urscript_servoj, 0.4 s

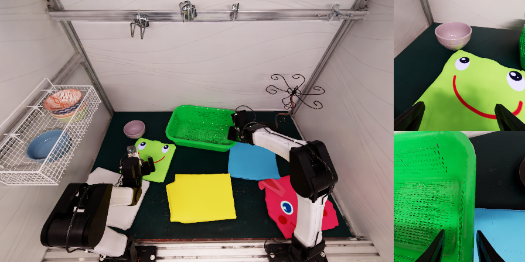R joints 22 119 87 -22 13 29, 505 -145 89, 62 0 -79, -16 -98 -13, 46. L joints -2 91 21 42 -12 -7, 373 327 69, 87 18 -46, 20 -98 1, 94. Camera -58 60 793, 64 -1 -77, -1 -100 0
servoj([0.3801, 2.0715, 1.5212, -0.3838, 0.2224, 0.5139]) # right
rq_move(129) # right
servoj([-0.0371, 1.5816, 0.3587, 0.7279, -0.2125, -0.1136]) # left
rq_move(1) # left

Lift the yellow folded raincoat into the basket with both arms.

servoj([0.3758, 2.0760, 1.5371, -0.3757, 0.2227, 0.5314]) # right
rq_move(131) # right
